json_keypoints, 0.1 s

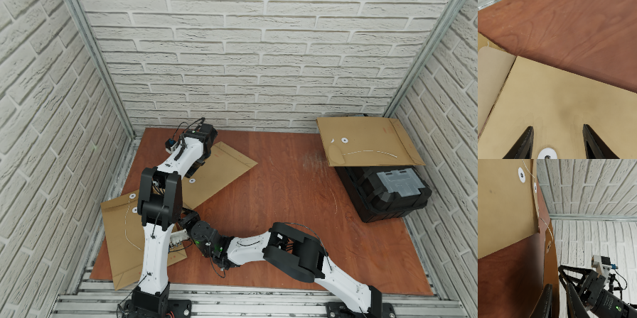R 293 271 89, 75 65 -11, 8 7 99, 16. L 477 278 88, 24 48 -84, 88 -47 -2, 51. Camera -120 70 889, 63 0 -78, 1 -100 1
{"right": {"points": [202.8, 192.8, 102.1, 291.2, 270.0, 71.2, 294.0, 272.7, 107.2]}, "left": {"points": [447.9, 220.8, 189.3, 508.2, 261.6, 87.6, 445.7, 295.2, 88.7]}}

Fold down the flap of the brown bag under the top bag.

{"right": {"points": [200.7, 192.5, 100.4, 288.2, 270.7, 69.7, 290.7, 273.7, 104.9]}, "left": {"points": [447.9, 220.8, 189.3, 508.7, 261.4, 87.6, 445.2, 295.5, 88.8]}}
